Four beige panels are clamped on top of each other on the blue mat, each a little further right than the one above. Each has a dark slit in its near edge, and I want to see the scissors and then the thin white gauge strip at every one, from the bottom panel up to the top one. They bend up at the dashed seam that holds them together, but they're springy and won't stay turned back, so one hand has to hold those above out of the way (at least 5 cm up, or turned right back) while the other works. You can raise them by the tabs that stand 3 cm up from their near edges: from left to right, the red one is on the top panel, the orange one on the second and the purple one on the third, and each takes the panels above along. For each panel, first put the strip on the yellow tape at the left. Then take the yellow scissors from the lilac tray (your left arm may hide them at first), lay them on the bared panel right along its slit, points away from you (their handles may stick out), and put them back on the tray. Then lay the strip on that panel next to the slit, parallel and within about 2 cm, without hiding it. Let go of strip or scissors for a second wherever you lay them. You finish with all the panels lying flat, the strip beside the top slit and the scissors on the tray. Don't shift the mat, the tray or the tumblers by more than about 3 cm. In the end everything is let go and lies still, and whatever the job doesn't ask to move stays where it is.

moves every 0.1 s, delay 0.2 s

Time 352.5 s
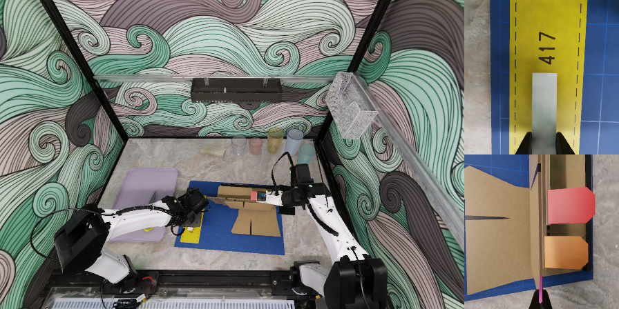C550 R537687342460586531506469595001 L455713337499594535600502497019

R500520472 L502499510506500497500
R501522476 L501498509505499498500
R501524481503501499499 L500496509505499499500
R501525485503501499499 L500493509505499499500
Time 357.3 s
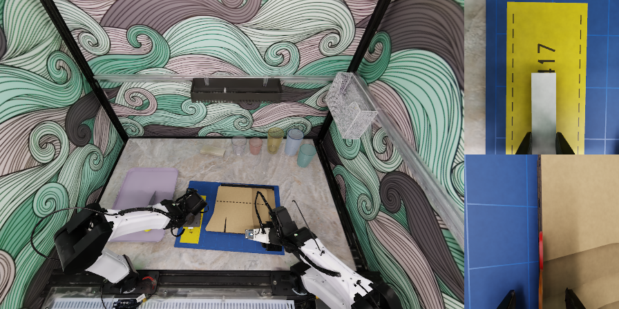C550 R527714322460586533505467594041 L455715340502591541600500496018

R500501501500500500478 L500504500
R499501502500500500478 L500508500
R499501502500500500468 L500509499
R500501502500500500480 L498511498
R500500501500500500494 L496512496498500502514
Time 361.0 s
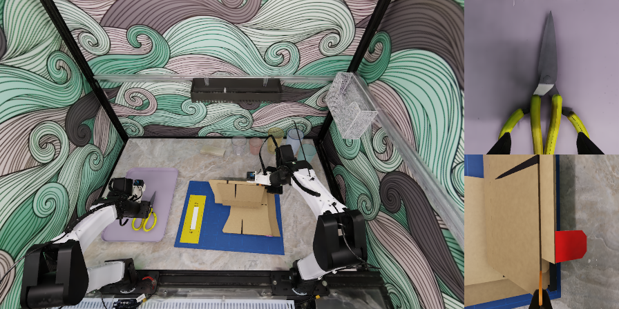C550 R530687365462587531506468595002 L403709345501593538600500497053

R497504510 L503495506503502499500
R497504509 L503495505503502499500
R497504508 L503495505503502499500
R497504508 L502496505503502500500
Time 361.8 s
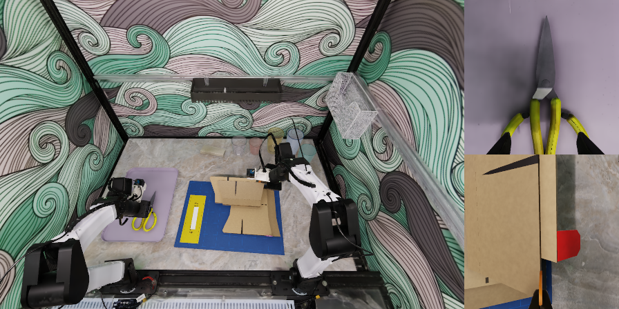C550 R530690371462587532506468595002 L403709346502592539600500494053

R496499500 L500498501
R496500500 L500498501
R496500500
R496500500
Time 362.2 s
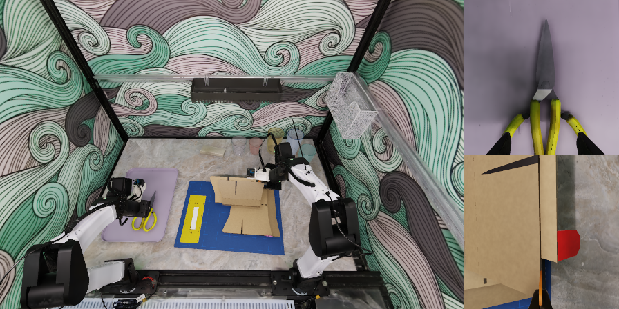C550 R530691371462587532506468594002 L403708347502592540600500494053

R496499499
R497499499
R496499499
R497499499
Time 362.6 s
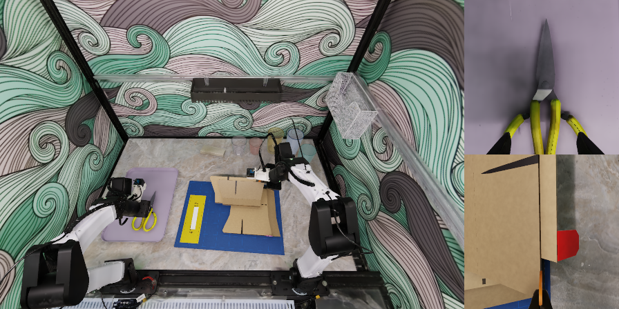C550 R530691372462587532506468594002 L403708347502592540600500494053

R497499499
R497499498
R497499498
R497499499
R498499499
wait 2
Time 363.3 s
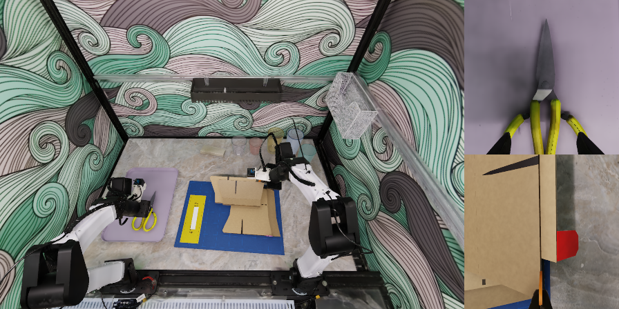C550 R530691372461586532506468594002 L403708347502592540600500494053

hold
L501505505
L503511509500501500500
L504517512
L503519512499501500500
L501517511
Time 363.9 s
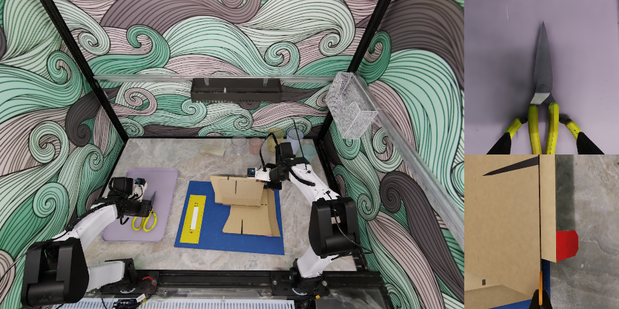C550 R530691372461586532506468595002 L404710348503592540600500492053

L500513507
L500511505
L500512502
L499515500
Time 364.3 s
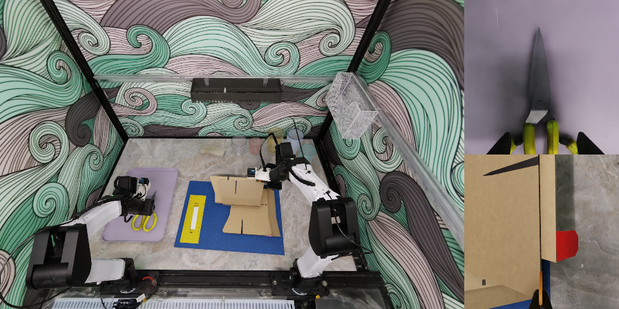C550 R530691372461586532506468595002 L405713351503592540600500491053

L499516498
L499517496
L499516495
L499514495
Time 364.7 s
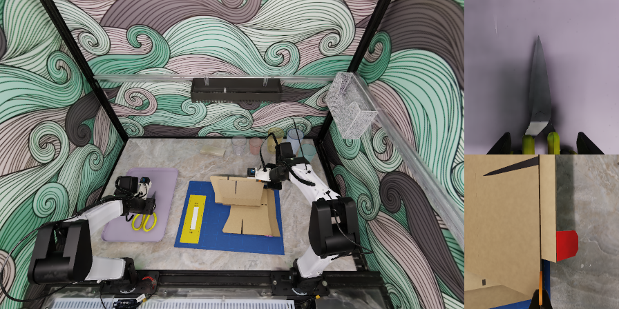C550 R530691372461586532506468595002 L405715353503591541600501491053

L499512494
L499510494
L500510493
L500511492
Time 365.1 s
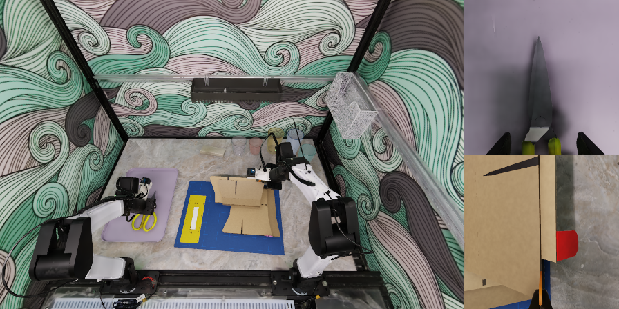C550 R530691372461586532506468595001 L405716354503591542600501491053

L499511492
L499509493
L499505496
L499501499
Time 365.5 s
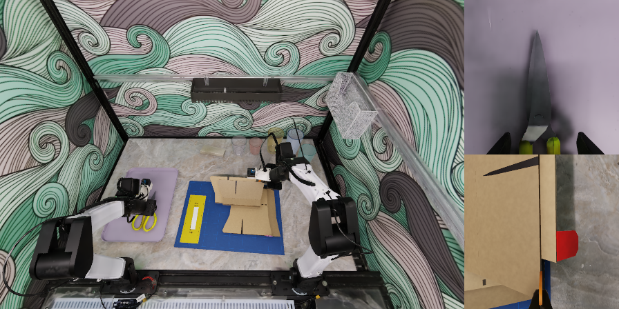C550 R530691371460586532506468595001 L405718352503592540600500491053

hold
hold
L500500500500501500467
L500500500500501500467
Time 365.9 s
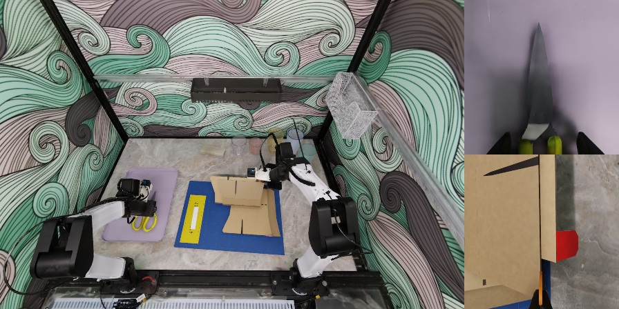C550 R530691371460586532506468595001 L405718352503592540600500492053

L500500500500501500481
L500500499500501500487
L500500500500501500487
L500500499500501499487
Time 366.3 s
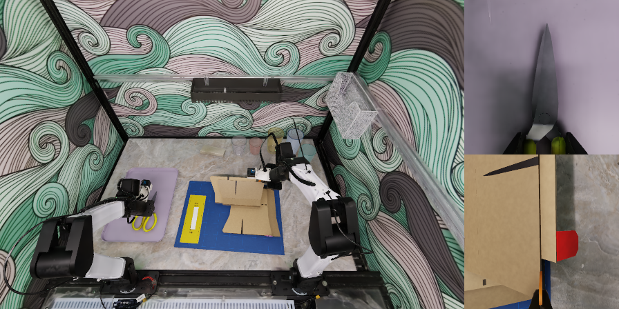C550 R530691371460586532506468595001 L405718352503592540600501492034

hold
hold
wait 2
L501490499
L500480499
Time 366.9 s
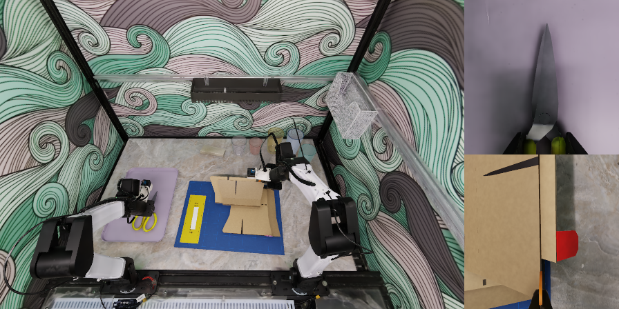C550 R530691371460586532506468595002 L405718352503592540600500491034

L501466499
L502453503
L510453502503499501490
L519462494
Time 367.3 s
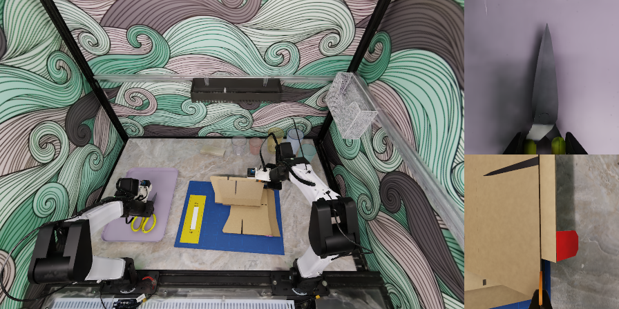C550 R530691371460586532506468595002 L405715350504593538600499490034

L529478484500498500490
L532487480500496500490
L532491481501494501490
L532495480501493501490
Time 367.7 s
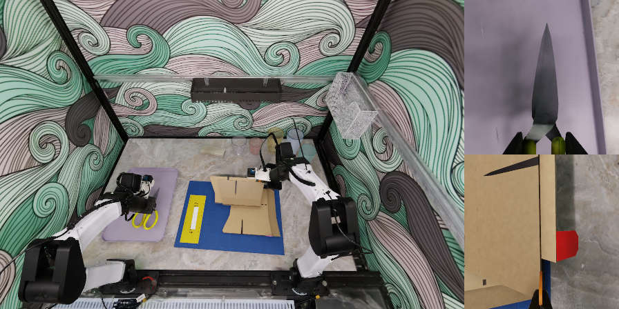C550 R530691371460586532506468595002 L415704348506591540599499486034

L530497480501492501490
L529496482502491501490
L529495484503490501490
L529494485504490501490
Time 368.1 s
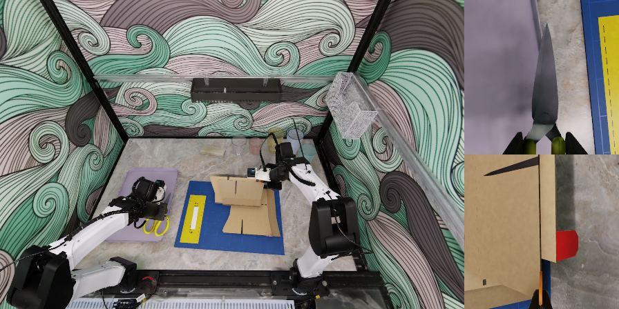C550 R530691371460586532506468595002 L427704342508592539599499484034

L529494486504489501490
L530494488504489501490
L531494491504489501490
L533491495505489501490
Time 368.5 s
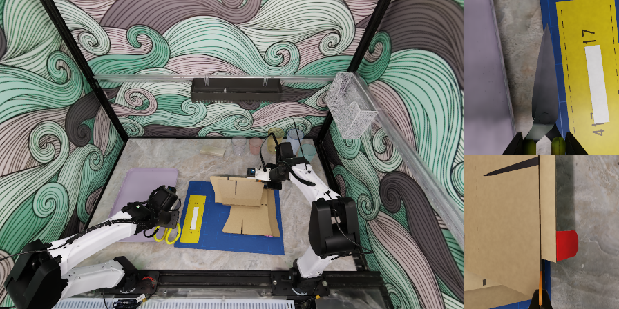C550 R530691371460586532506468595002 L440705333507592539599500484034

L536488498507489500490
L537488498507490500490
L537490498506490500490
L537490499506491500490
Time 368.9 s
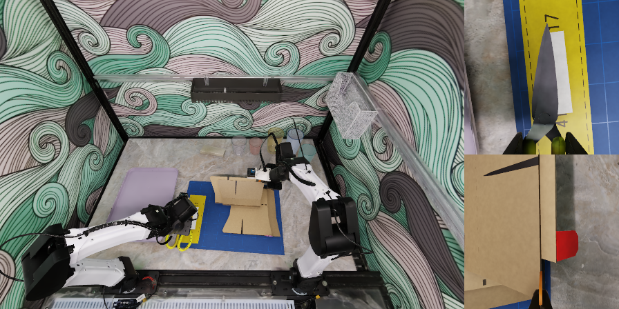C550 R530691371460586532506468595002 L452706329505592540599501485034

L537491499506492500490
L538491499506492500490
L538491500506493500490
L538492500506493500490
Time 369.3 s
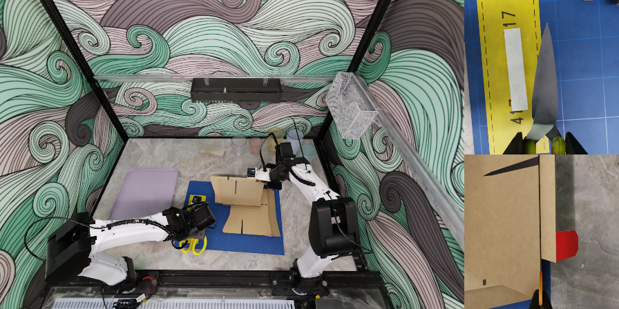C550 R530691371460586532506468595002 L465706326504591541599501487034

L538492501506494500490
L538492501505494501490
L538493501505495501490
L538493500505495502490
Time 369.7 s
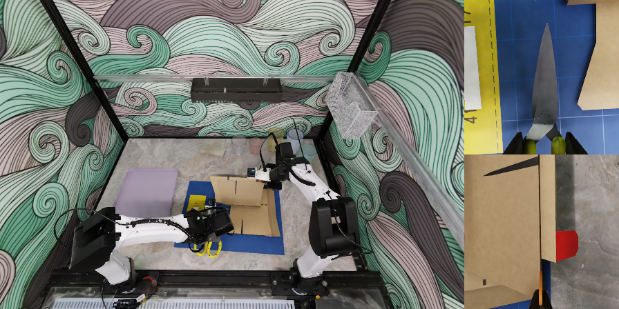C550 R530691371460586532506468595002 L481707324505591542599500489034

L537494499505496502490
L537494499505496502490
L536495499505496502490
L532496500505496503490
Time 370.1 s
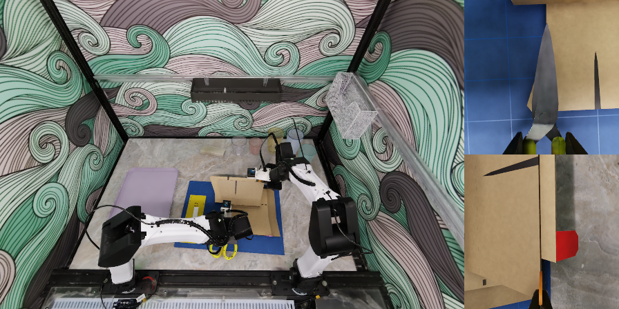C550 R530691371460586532506468595002 L494707323505591542600499490034

L521495501505496503490
L513499502505496503490
L508502504505496504490
L508504504505497503490
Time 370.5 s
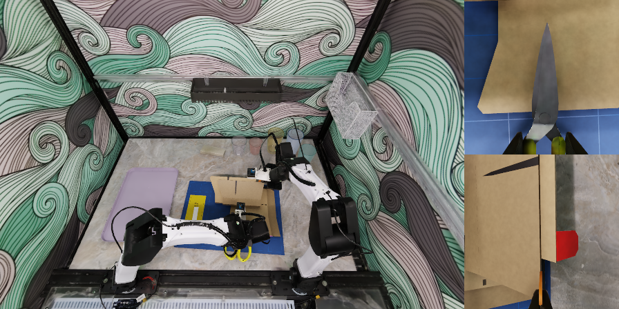C550 R530691371460586532506468595002 L506709322506591542600498491034

L506505505505498503490
L502504505505498502490
L502502506506498501490
L503499506506498500490
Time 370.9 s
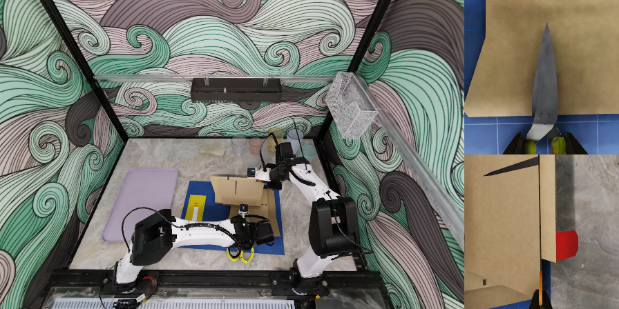C550 R530691371460586532506468595002 L508713321503591542600501492034

L501500506506498501490
L499503506505498502490
L498503506505498502490
L497503505505498502490
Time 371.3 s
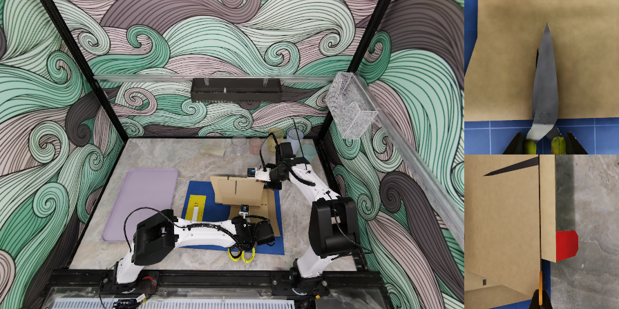C550 R530691371460586532506468595002 L509714322504591542600499492034

L496503505505498502490
L495502505505498503490
L495501505505498503490
L495500505505498503490
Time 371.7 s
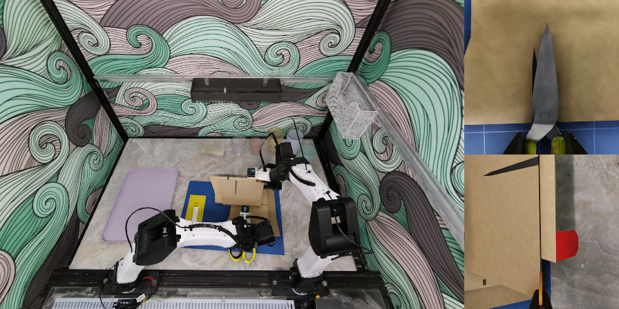C550 R530691371460586532506468595002 L510715322505590542600499492034

L495499505505498503490
L494499505505498503490
L494499505505498503490
L495499504504498503490
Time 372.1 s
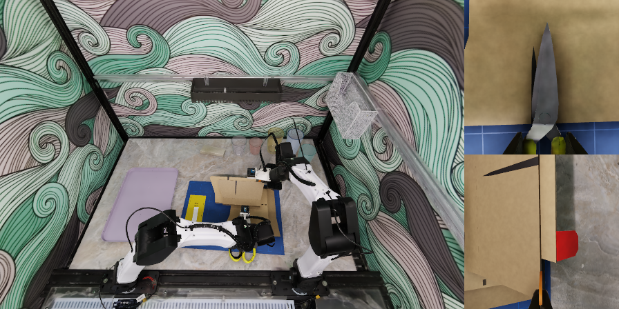C550 R530691371460586532506468595002 L510715322505590543600499492034

L495500502503499503490
L497500500
L499498500
L500498499
